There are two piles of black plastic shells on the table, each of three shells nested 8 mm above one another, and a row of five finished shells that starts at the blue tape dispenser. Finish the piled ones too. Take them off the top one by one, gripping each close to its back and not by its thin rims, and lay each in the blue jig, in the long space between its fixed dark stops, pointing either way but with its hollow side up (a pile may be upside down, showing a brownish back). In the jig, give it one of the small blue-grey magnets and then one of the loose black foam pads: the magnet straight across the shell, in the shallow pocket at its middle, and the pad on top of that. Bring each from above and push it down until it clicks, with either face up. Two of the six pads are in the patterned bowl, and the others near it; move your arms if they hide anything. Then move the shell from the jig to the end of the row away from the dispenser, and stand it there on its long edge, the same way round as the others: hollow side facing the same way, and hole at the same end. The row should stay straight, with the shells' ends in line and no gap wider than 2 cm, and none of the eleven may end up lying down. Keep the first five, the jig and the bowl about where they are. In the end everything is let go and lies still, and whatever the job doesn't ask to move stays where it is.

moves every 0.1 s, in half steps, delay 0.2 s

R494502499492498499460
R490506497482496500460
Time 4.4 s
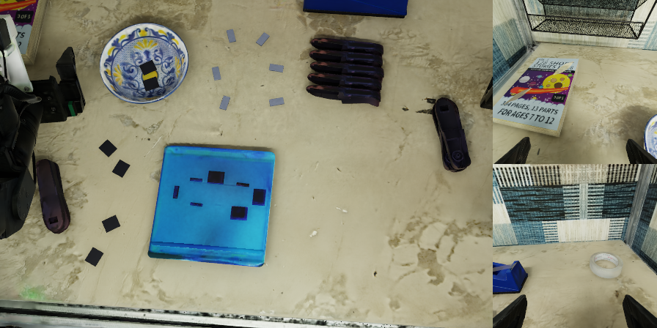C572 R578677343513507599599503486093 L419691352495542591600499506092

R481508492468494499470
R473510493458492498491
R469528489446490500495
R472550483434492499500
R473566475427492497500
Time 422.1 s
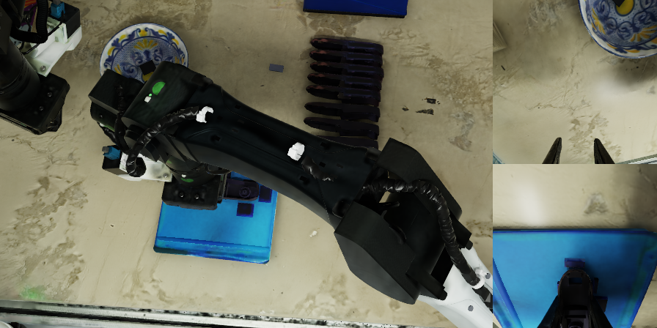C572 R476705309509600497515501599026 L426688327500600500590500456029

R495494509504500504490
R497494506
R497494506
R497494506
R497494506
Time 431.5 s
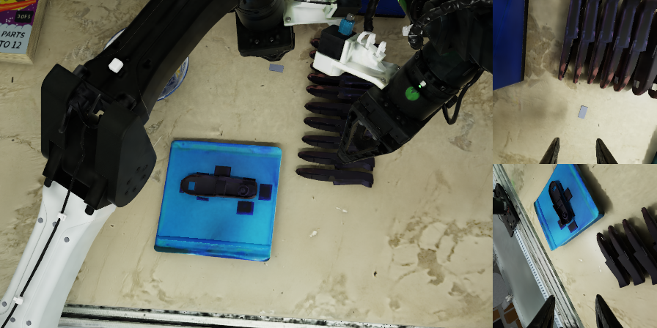C572 R519681313446578469554560559039 L498697356514599505506504400033

R495492492495498507500 L510530497494502499500
R497494494 L508516497
L506496501
L506488501
L504488500
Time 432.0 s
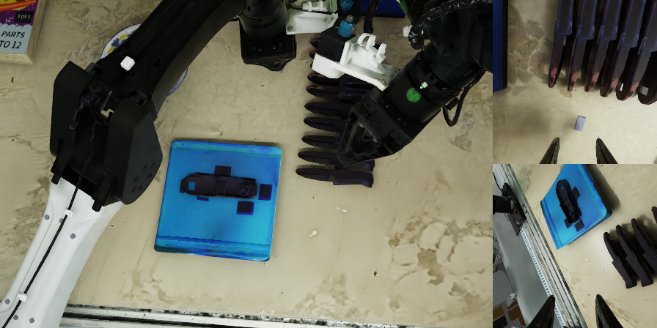C572 R518679311444576467551564558039 L499703356514599501505501400033

L502490502
R500502504 L500490502
R500502504 L500490502
R500502504 L500490502
L500490502
L500490502
L498492502
L498492500
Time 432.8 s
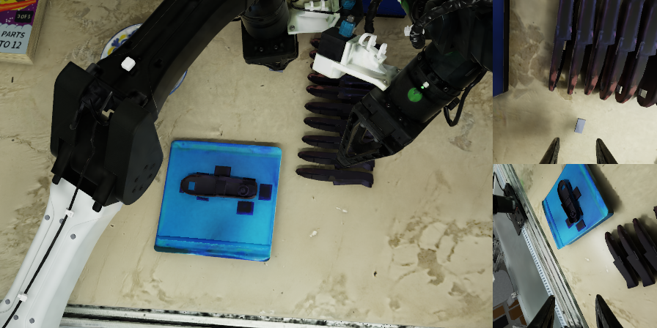C572 R518679311443575467551564558039 L500703356515599502505501400033

L498494500
L498494500
L498494500
L498494500
L498494500
L498496500
hold
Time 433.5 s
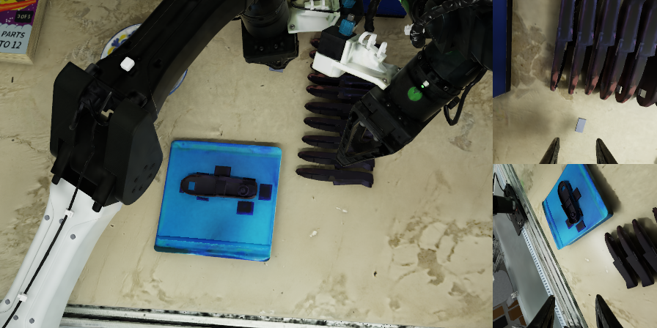C572 R518679311443575467551564558039 L500702356515599502505501400033

L498504498
L498504498
L498504498
hold
hold
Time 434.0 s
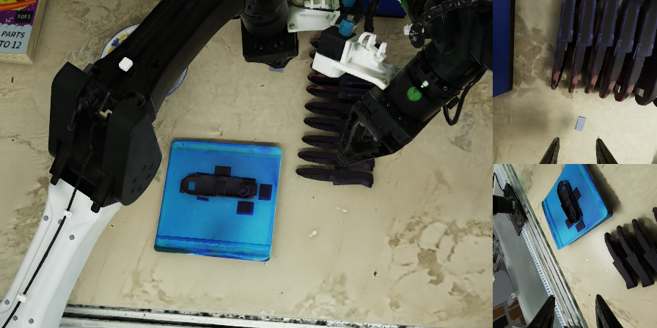C572 R518679311443575467551564558039 L500702356515599502505501400033

L500520500
L500532498498498502500
L502538500
L504532504
L507528505
L506522503
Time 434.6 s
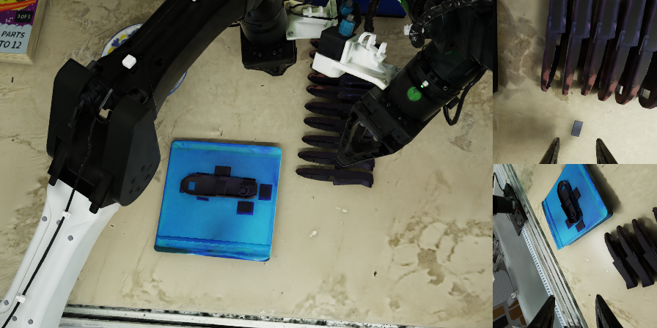C572 R518679311443575467551564558039 L499706355514599500505500400033

L507514505
L507512505
L507510505
L507508505
L506510503
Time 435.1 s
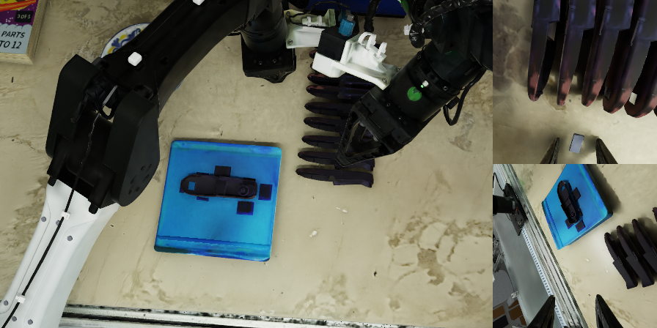C572 R518679311443575467551564558039 L499711355513599500505499400033

L504510504
L504508502
L504508502
L502508500
L502508498
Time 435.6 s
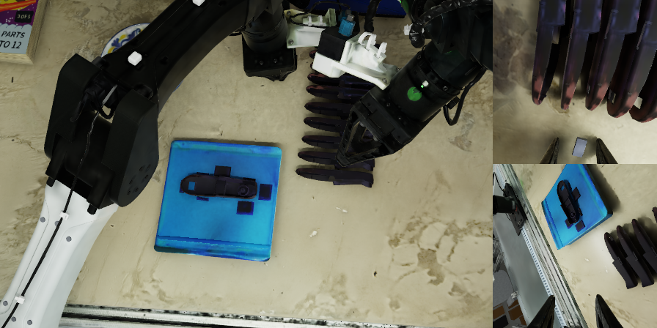C572 R518679311443575467551564558039 L499711356515599502505501400033

L502510498
L502508498
L500508498
L500508498
L500508498
L500508498
L500508498
L500508498
